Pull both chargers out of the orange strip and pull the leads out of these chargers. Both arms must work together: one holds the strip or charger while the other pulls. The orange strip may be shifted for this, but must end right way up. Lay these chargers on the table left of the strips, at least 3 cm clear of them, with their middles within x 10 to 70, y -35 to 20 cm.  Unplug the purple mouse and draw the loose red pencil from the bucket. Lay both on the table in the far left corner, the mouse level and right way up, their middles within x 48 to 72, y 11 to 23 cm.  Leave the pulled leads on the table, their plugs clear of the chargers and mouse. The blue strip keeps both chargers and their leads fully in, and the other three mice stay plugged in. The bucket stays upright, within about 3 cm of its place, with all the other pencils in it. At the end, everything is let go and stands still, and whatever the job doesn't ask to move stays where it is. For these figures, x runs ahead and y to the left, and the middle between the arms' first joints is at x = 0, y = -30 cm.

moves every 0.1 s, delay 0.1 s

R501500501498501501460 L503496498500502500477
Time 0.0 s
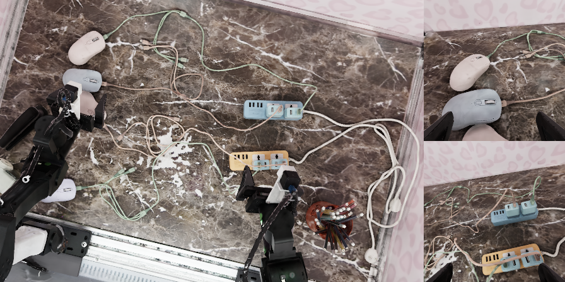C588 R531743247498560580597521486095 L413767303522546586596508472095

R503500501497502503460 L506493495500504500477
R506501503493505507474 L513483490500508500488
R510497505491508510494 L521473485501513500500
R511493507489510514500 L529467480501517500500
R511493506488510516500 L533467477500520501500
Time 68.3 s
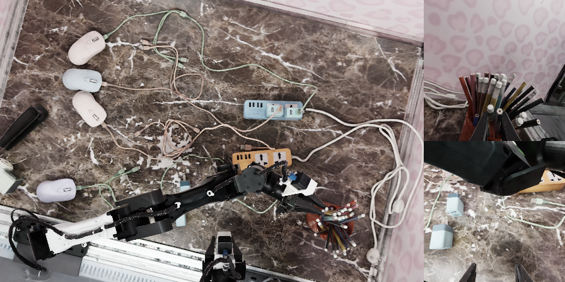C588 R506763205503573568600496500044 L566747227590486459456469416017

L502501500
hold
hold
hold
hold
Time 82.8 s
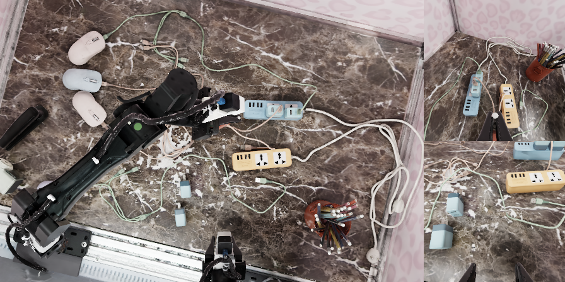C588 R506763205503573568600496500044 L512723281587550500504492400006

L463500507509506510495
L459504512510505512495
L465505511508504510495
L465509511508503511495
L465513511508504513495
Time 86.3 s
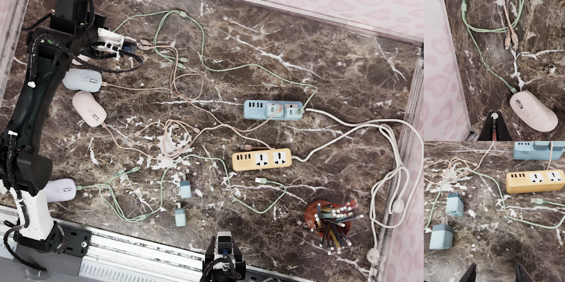C588 R506763205503573568600496500044 L437762335524588542470548418006

L477527521502501505495
L478527523502501504495
L476528527503501503495
L479523521502500503495
L481525519
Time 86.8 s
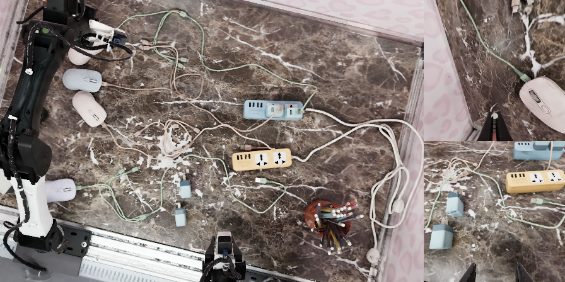C588 R506763205503573568600496500044 L426773345518587545466549420006

L485523517501501502495
L488524517
L488523512
L490522509500500500495
L493519507
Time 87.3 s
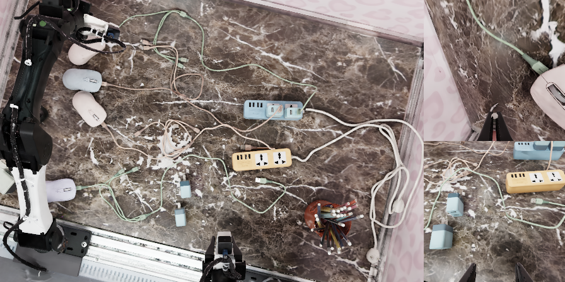C588 R506763205503573568600496500044 L421780350516587547463549421006

L496518505
L497521503
L496524501497500500495
L496522499496500500495
L496519500497499499495
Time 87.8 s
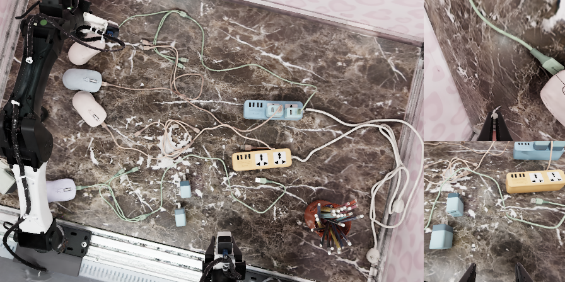C588 R506763205503573568600496500044 L421784352516586548462550422006

L496516501
L496514502
L496513501
L497513499
L498512498497499499495
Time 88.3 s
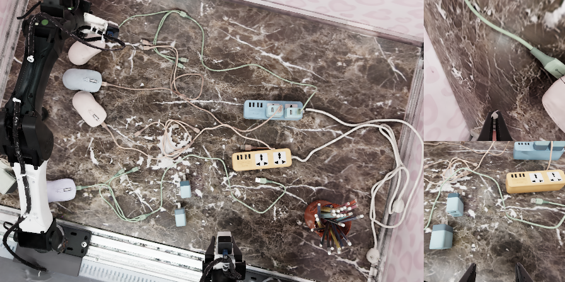C588 R506763205503573568600496500044 L420786353516586548463551422006

L498510498
L498510498
L498509498
L499506498
L500502499
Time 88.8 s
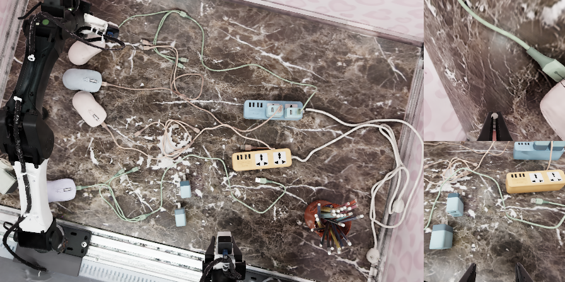C588 R506763205503573568600496500044 L419788353515587547463549421006

L502499499
L502499498
L502501497
L502502497
L501501497
